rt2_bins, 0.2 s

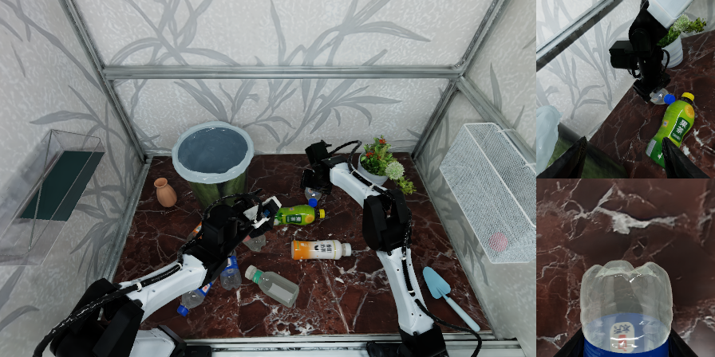R 556 -117 34, 42 7 -91, -20 -97 -17, 60. L 348 61 233, 79 -58 -17, -56 -60 -56, 67. Camera -109 60 886, 64 -1 -77, -1 -100 0

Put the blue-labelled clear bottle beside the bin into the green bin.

0 105 159 165 170 148 111 202 128 128 127 129 129 128 68
